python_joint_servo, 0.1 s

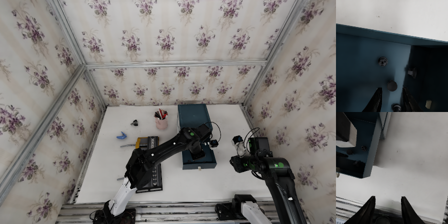R joints -4 47 57 -73 -6 -14, 177 -295 200, 47 9 -88, 21 -98 1, 39. L joints -58 129 120 -62 8 22, 256 -142 118, 6 -33 -94, -99 -16 -1, 28. Camera -114 34 904, 66 -2 -75, -5 -100 -2
right.servo_j([-0.071, 0.826, 0.993, -1.276, -0.101, -0.245])
right.gripper.move(0.039)
left.servo_j([-1.007, 2.245, 2.092, -1.086, 0.137, 0.387])
left.gripper.move(0.028)

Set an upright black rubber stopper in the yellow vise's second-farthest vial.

right.gripper.move(0.041)
left.servo_j([-1.008, 2.284, 2.091, -1.088, 0.130, 0.389])
left.gripper.move(0.029)
